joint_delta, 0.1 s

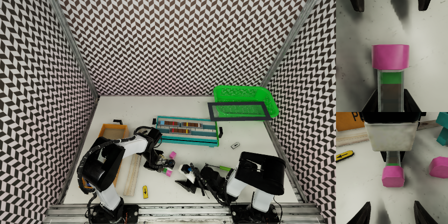R joints 62 104 13 65 -2 -2, 159 15 32, 38 81 -44, 91 -42 0, 54. L joints -29 97 49 -39 23 84, 205 114 23, -16 -36 -92, -91 42 -1, 30. Camera -129 80 883, 63 -1 -77, -1 -100 1

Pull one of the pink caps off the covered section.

R500500500500500500501 L500500500500500500490
